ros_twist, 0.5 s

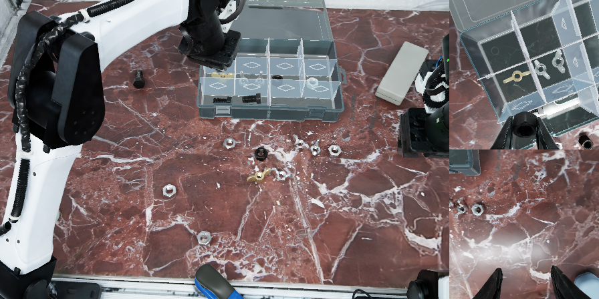R 247 -303 141, 28 -1 -96, 0 -100 1, 49. L 453 35 100, 29 -16 -94, -35 -94 6, 23. Camera -124 -5 708, 53 3 -85, 5 -100 0

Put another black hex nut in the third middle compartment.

right_twist: {linear: {x: 0.000, y: 0.000, z: 0.000}, angular: {x: 0.00, y: 0.00, z: 0.00}}
right_gripper: {position: 0.050}
left_twist: {linear: {x: 0.033, y: -0.221, z: -0.030}, angular: {x: -0.19, y: -0.31, z: 0.04}}
left_gripper: {position: 0.012}
